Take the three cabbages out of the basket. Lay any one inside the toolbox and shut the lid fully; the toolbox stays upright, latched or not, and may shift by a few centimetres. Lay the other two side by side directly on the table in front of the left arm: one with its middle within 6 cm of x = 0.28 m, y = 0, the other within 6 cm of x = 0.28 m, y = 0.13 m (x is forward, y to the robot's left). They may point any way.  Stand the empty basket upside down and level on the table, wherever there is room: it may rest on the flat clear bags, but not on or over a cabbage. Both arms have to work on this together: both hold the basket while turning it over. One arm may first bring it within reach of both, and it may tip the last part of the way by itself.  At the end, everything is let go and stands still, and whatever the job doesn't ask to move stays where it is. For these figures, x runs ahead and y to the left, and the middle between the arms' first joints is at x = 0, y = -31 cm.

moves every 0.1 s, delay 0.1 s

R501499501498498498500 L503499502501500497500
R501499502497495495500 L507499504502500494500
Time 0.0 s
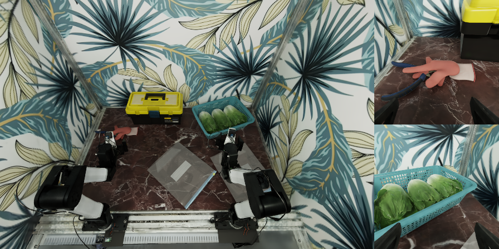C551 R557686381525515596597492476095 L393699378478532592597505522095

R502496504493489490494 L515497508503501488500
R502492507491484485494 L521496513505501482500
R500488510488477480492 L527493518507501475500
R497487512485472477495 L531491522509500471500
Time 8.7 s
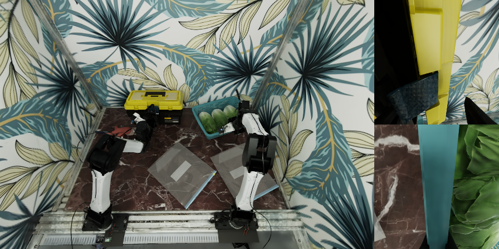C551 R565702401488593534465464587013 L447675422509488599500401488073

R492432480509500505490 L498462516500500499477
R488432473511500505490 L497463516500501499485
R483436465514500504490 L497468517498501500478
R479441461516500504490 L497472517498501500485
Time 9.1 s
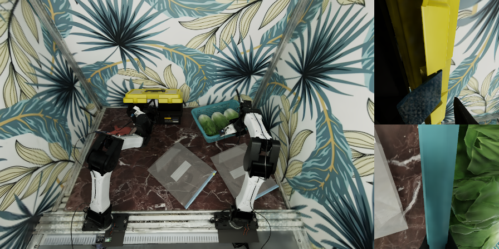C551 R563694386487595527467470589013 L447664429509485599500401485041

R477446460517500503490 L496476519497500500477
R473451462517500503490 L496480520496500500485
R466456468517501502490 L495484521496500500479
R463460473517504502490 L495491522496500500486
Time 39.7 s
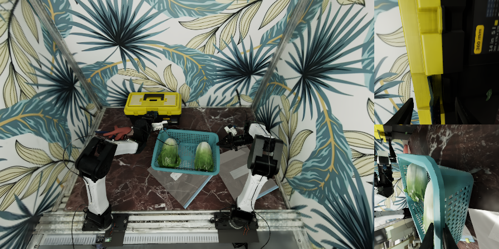C551 R539695369414551508551586495013 L444684416513516598494599485074

L502493504507498496510
L502494504507498496500
L502494504507498496500
L502493504506498495500
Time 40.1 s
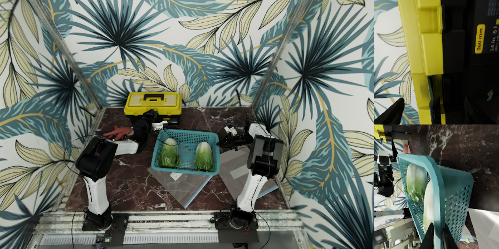C551 R539695369414551508551586495013 L444684416513515598494599486079

L502494504506498495500
L502493503506498496500
L501490503506499496500
L500488502505499496500
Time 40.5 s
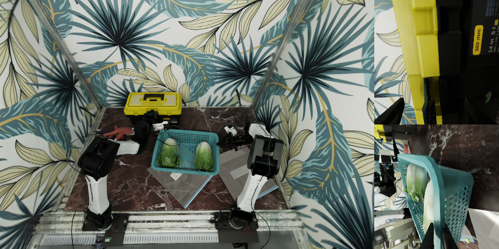C551 R539695369414551508551586495013 L445686417512513598495599488079

L500489502504500496500
L500492502502500498500
L500496501
L500498501
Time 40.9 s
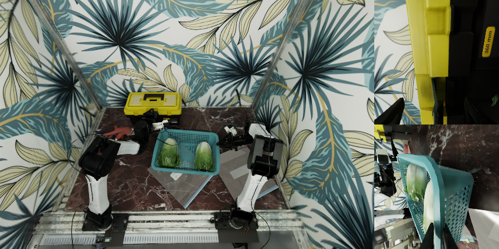C551 R539695369414551508551586495013 L445683417512509599498600491079

L501498501
L501498501
L501498501
L501498501
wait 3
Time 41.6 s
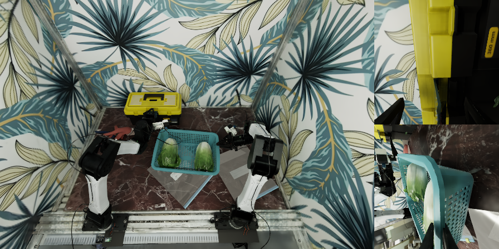C551 R539695369414551508551586495013 L445683417512509599498600492079

hold
hold
hold
hold
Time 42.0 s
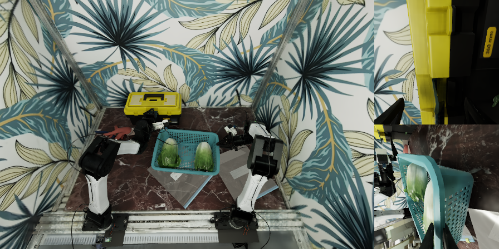C551 R539695369414551508551586495013 L445683417512510599498600491079

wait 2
L499498495
L499497491
L497494481500499499500
L495491470499498498500
L494481464496494494505
L493472465494490490505
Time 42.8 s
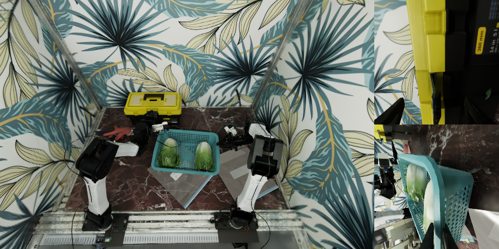C551 R539695369414551508551586495013 L445682411512512599498599488081

L491467468488483484510
L489471470482478480507
L493484471477474478507
L496492471475472477500
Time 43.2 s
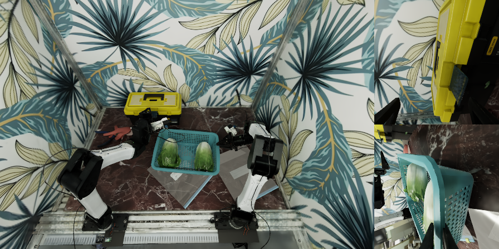C551 R539695369414551508551586495013 L447664402499521598523595480092

L503511467472471477500
L506525462470470478500
L509532459470470479500
L511539459470469480500
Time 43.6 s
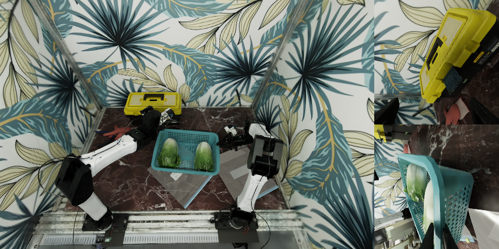C551 R539695369414551508551586495013 L456660394488544589554578469093

L511545457469469481500
L510542455469469482500
L510538453469469482500
L511535451470469481500
